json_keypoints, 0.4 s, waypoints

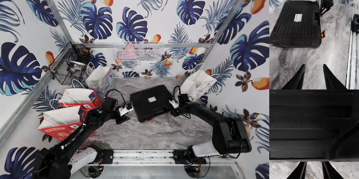R 312 -267 33, 29 11 -95, 36 -93 0, 34. L 231 111 145, 24 -66 -71, -93 -36 2, 47. Camera -55 58 798, 63 0 -78, 0 -100 0
{"right": {"points": [276.8, -280.4, 147.1, 302.2, -241.8, 33.1, 321.7, -292.7, 33.2]}, "left": {"points": [202.3, 189.9, 230.9, 199.6, 99.0, 145.8, 261.9, 122.8, 144.5]}}

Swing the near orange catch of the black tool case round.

{"right": {"points": [316.8, -265.2, 155.7, 306.0, -243.6, 35.6, 323.3, -289.6, 35.8]}, "left": {"points": [202.4, 189.9, 230.9, 199.5, 98.9, 145.8, 262.0, 122.9, 144.4]}}
